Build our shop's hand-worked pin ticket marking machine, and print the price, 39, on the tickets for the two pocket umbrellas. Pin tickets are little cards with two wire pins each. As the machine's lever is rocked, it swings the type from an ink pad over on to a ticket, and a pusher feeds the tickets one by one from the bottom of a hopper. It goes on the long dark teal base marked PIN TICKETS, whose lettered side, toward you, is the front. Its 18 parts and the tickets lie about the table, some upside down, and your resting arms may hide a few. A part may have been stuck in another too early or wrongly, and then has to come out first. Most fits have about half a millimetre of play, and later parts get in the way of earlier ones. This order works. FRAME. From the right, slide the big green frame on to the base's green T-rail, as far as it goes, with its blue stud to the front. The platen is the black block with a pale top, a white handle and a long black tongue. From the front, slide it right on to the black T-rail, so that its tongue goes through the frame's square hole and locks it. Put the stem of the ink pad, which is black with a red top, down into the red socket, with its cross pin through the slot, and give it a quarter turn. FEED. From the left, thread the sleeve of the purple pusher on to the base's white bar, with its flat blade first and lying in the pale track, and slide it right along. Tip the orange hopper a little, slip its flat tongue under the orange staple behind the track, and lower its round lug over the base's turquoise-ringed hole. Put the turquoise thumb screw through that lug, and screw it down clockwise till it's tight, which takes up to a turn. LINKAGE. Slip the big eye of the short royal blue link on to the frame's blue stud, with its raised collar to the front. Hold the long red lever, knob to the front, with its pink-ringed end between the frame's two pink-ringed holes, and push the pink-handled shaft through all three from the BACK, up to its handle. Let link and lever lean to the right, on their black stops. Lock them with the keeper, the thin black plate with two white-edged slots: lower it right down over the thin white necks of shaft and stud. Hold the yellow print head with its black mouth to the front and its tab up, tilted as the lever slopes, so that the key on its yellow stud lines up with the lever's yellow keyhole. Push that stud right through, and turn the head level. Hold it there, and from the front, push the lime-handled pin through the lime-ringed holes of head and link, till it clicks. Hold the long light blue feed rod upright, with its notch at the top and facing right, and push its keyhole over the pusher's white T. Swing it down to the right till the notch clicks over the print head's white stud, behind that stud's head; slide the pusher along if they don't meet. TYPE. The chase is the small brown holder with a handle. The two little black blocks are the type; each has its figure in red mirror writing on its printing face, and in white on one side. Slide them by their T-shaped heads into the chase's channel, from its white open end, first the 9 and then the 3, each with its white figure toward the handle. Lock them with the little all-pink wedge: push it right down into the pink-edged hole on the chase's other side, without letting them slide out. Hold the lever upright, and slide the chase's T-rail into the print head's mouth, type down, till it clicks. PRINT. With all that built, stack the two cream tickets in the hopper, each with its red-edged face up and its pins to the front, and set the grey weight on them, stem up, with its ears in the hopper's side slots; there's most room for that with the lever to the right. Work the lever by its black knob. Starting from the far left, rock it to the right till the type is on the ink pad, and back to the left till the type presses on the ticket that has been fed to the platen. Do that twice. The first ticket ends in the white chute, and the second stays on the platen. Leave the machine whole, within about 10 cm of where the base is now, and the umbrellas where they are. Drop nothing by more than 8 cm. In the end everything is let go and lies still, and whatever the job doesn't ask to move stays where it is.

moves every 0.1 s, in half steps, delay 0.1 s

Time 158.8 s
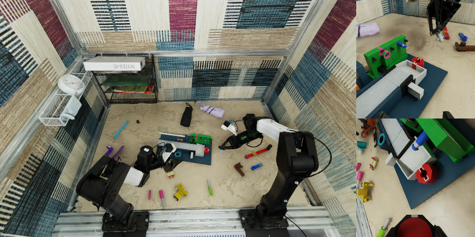C550 R552692358424565493548563561036 L497689346588524541542497410053

R471492530563470488500 L496496495
R468494530565470490500 L499498496
R465488533565470490500
R463484537566470491500
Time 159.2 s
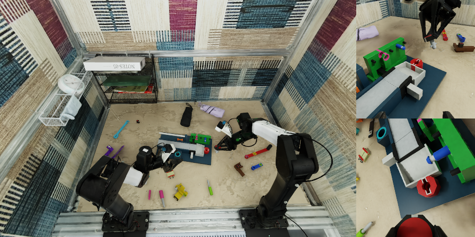C550 R546694358428569496539546580036 L497689346589522540541499409053

R463478537567472493500
R462478535566472494500
R463474534561474495500
R463470534560476496500
